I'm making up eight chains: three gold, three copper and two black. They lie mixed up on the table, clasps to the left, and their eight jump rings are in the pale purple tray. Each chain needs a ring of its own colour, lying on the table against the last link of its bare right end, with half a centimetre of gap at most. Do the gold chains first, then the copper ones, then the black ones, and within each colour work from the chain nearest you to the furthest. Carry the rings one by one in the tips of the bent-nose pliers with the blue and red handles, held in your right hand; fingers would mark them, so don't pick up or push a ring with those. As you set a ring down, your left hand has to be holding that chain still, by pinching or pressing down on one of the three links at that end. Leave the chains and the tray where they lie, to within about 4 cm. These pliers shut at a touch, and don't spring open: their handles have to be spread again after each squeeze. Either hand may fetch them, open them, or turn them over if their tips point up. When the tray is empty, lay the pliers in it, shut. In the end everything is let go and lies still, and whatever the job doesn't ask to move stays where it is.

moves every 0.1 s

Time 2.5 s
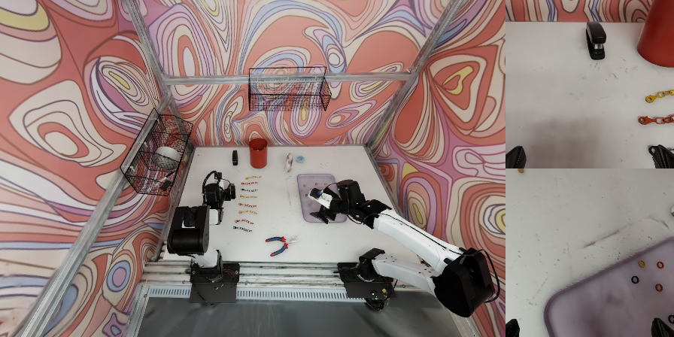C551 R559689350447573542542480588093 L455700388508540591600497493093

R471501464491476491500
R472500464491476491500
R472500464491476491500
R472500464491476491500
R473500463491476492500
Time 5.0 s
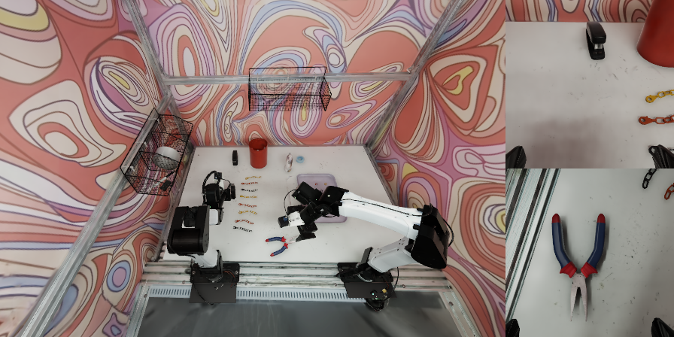C551 R533690323458590489471499596093 L455700388508540591600497493093

R500499495
R500499497
hold
hold
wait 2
R495501499
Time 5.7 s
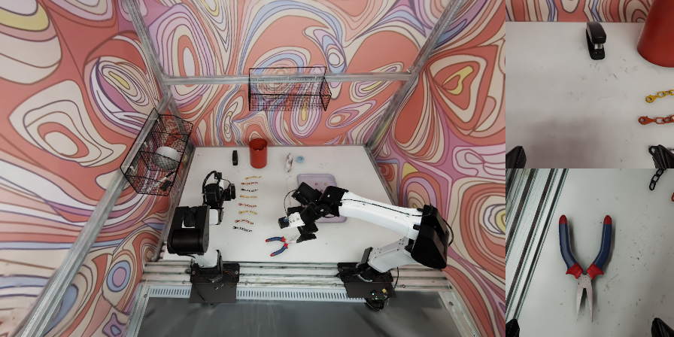C551 R533689322459590486470501595093 L455700388508540591600497493093

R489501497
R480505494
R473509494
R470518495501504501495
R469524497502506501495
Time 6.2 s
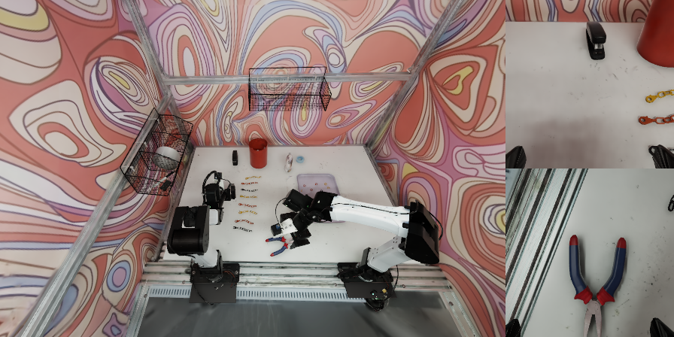C551 R525693316460590483466503594090 L455700388508540591600497493093

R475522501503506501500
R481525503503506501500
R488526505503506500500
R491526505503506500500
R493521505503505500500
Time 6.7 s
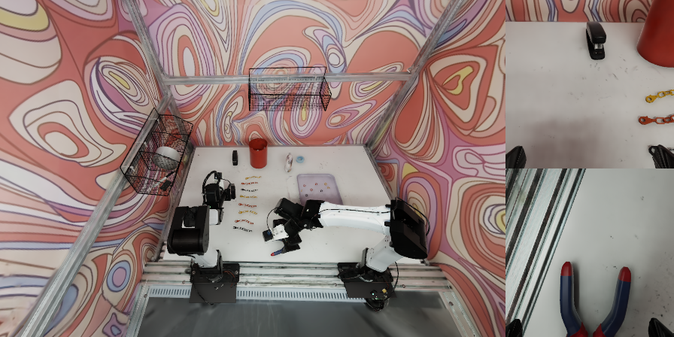C551 R519702315460590484468502595089 L455700388508540591600497493093

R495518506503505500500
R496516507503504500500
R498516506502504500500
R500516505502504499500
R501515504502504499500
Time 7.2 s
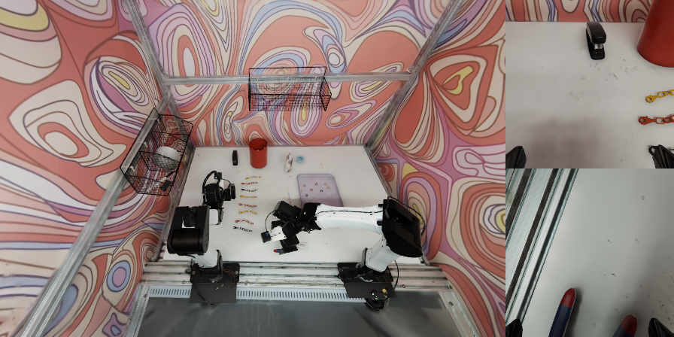C551 R517706315458590485468502595089 L455700388508540591600497493093

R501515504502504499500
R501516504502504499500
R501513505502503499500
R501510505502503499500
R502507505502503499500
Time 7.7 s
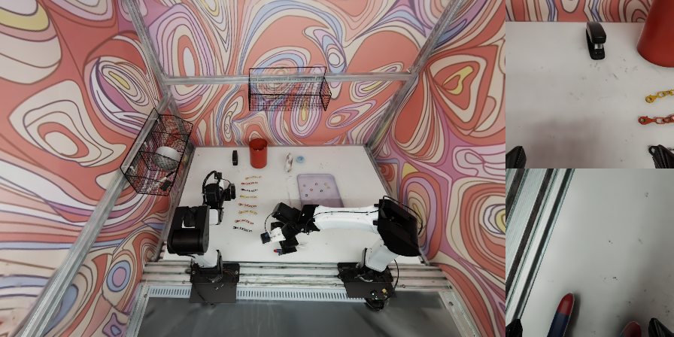C551 R517708315458590485469502595089 L455700388508540591600497493093

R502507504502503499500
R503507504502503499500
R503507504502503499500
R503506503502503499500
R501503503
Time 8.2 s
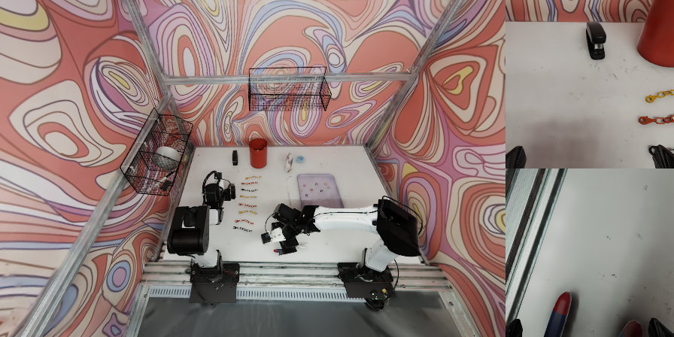C551 R517710316459590487470500596089 L455700388508540591600497493093

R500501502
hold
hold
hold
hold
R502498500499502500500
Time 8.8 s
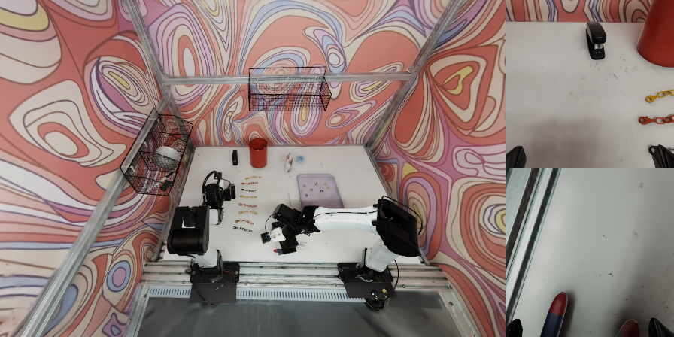C551 R517710316459590488472500596089 L455700388508540591600497493093

R503497500499503500500
R506497501500507500500
R507496502500511501500
R509494503501515501500
R508490504501517503500
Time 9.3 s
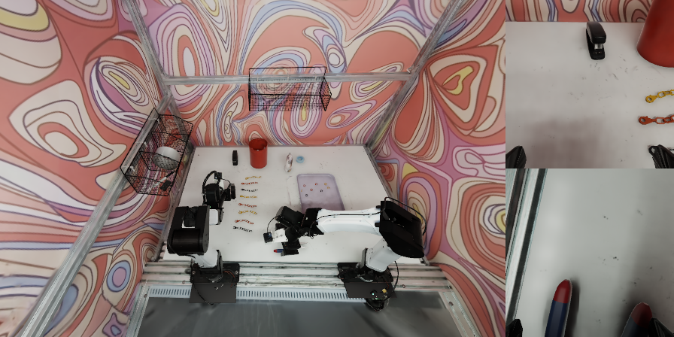C551 R521712315460591491482502598089 L455700388508540591600497493093

R504490505501514503500
R504491506501514503500
R503492506502514503500
R504492505502512502500
R503491505502511503500
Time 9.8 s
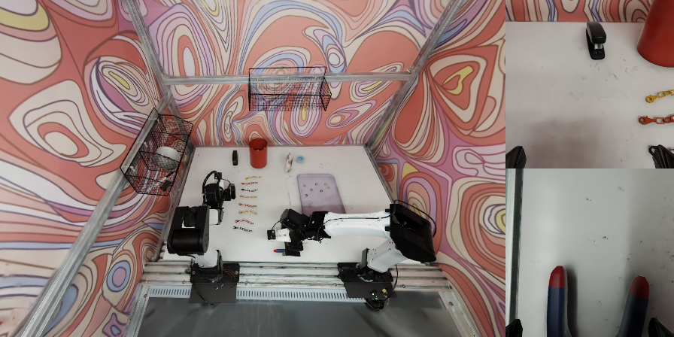C551 R524711316459591498498501600089 L455700388508540591600497493093

R502491506502511503500
R502493504501509503500
R501493504501507502500
R498492504501505503500
R497492503502503503500
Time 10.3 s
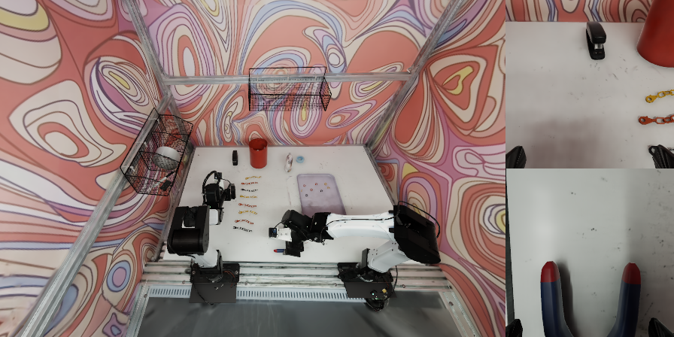C551 R526711317459591502507501600089 L455700388508540591600497493093

R497491503502502503500
R497492502502501503500
R498493502
R498496502
hold
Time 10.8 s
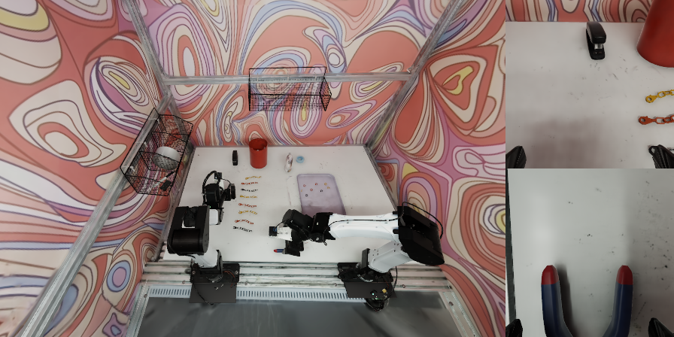C551 R525709317457590504509500600089 L455700388508540591600497493093

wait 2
R499503500
R498506500
R498511500
R500517500
R500521499
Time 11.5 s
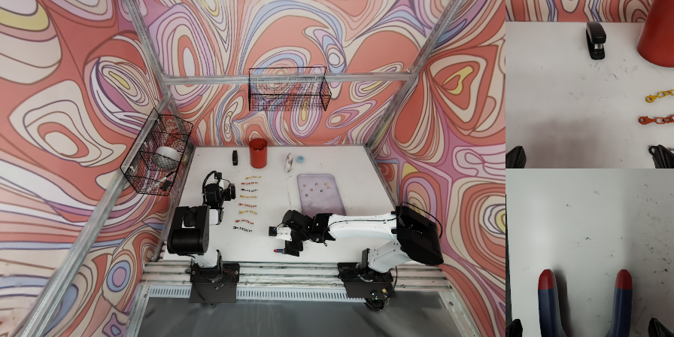C551 R525711318456590505509499600089 L455700388508540591600497493093

R500522499
R499517500
R499513500
R499509500
R500508500
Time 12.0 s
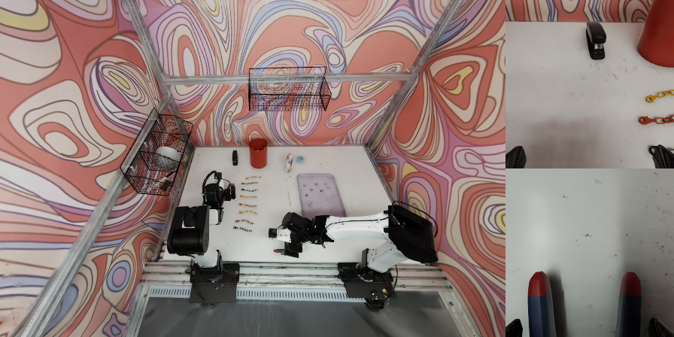C551 R524715318456589505509499600088 L455700388508540591600497493093

R500507499
R501508499
R502508499499500497494
R502508498499500497494
R502506499499500498489
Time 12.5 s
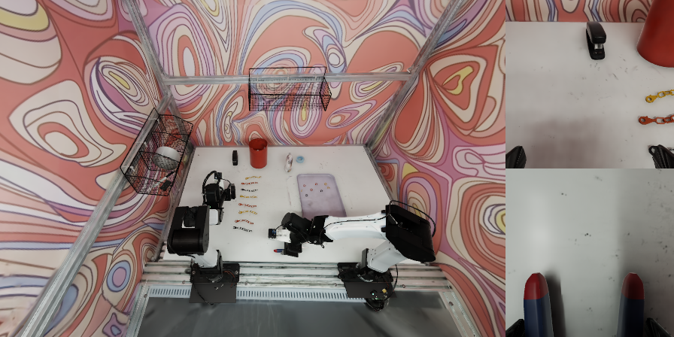C551 R524716318457590505509499600081 L455700388508540591600497493093

R501503499499500499489
R500501500499500500489
R500501500499500500489
R500501500500500500489
R500500500500500500489
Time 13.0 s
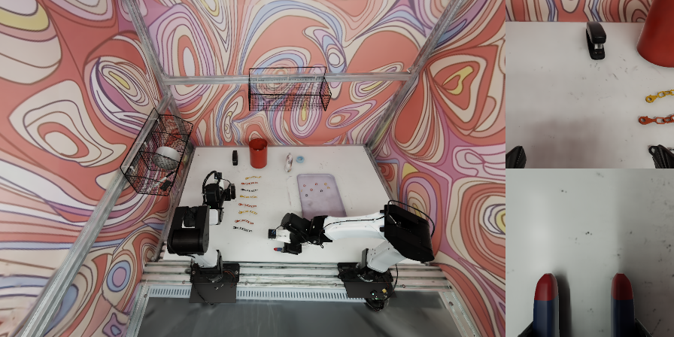C551 R524717317457590504509499600061 L455700388508540591600497493093

R500500500500500500489
R501500500500500500489
R500500500500500500489
R501500499500500500489
R500500499500500500494
